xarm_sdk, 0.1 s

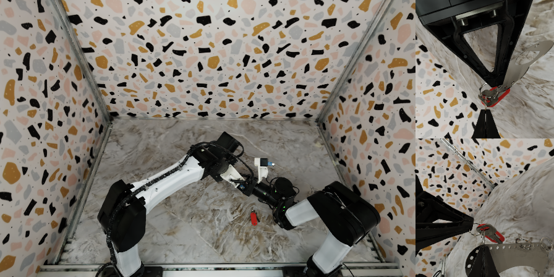R 318 -50 139, 58 82 -2, 53 -40 -75, 2. L 336 -19 172, 46 -35 -82, -51 65 -57, 2. Camera -115 75 875, 64 -2 -77, -1 -100 2
right.set_servo_cartesian([317.6, -49.7, 139.3, -91.7, -41.3, -34.1])
right.set_gripper_position(16)
left.set_servo_cartesian([336.0, -18.9, 172.0, -145.3, 6.9, -137.1])
left.set_gripper_position(17)

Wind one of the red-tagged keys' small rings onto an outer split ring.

right.set_servo_cartesian([312.3, -38.6, 136.5, -91.8, -32.6, -28.7])
right.set_gripper_position(5)
left.set_servo_cartesian([329.3, -5.9, 166.7, -152.6, 7.0, -137.0])
left.set_gripper_position(0)
